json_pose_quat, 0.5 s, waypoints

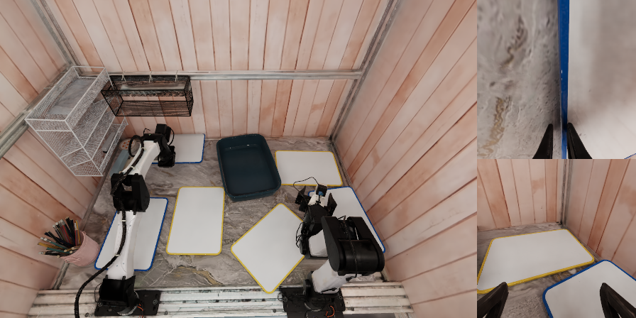R 345 -375 111, 91 -39 -13, -39 -92 2, 94. L 584 262 16, 30 0 -95, 95 -2 30, 16. Camera -114 -60 881, 64 -1 -77, -2 -100 0
{"right": {"position": [0.345, -0.375, 0.111], "rotation": [0.139, 0.737, -0.142, 0.646], "gripper": 0.094}, "left": {"position": [0.584, 0.262, 0.016], "rotation": [0.105, 0.705, 0.692, 0.109], "gripper": 0.016}}

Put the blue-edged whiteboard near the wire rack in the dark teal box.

{"left": {"position": [0.602, 0.264, 0.022], "rotation": [0.135, 0.700, 0.688, 0.132]}}
